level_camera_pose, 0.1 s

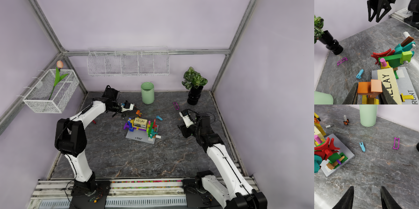R 149 691 411, -42 61 68, 85 -1 53, 44. L -123 675 489, 94 35 -3, -17 36 -92, 28. Camera 878, 0 77 63, 100 0 0
R537673353458561568585499553044 L469669372594535497483536408028

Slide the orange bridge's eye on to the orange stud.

R537673353458561568585499553043 L469669371594534502484548414025
